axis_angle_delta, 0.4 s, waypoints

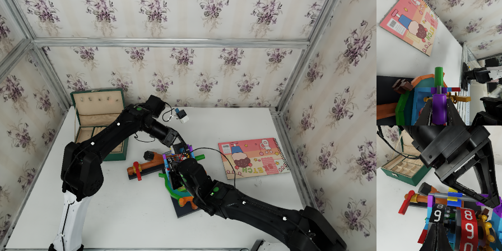R 290 -22 177, 75 49 -46, 50 -86 -11, 0. L 371 -59 178, -23 -83 -51, -67 -25 70, 17. Camera -113 -62 867, 65 -1 -76, 0 -100 2

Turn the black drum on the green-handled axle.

right position: -0.7 -0.1 -0.7; rotation: 0.07 -0.98 0.18 2.7
left gripper: 0.0
